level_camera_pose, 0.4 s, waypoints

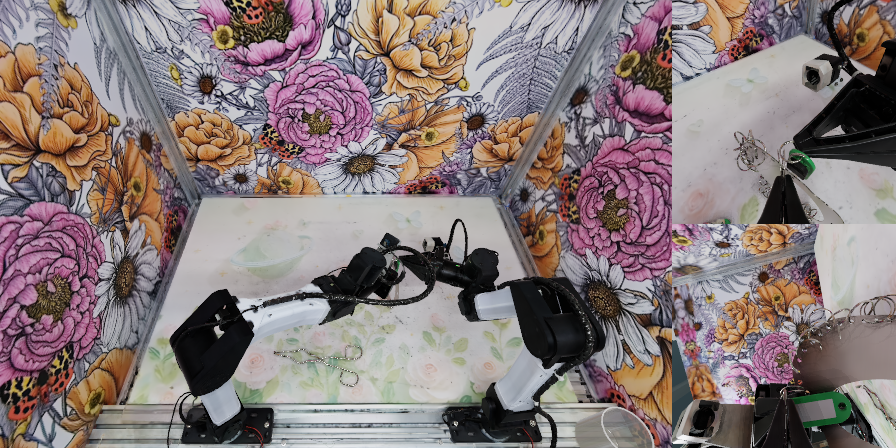R 174 704 478, -94 -1 33, -8 98 -20, 1. L 133 711 464, 56 47 68, 77 0 -64, 2. Camera 886, 0 76 65, 100 0 0
R543676369406499533492598480001 L533678366556547568577500436002

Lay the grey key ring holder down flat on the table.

R544671370406499535490597477000 L533671366560535572577500436000
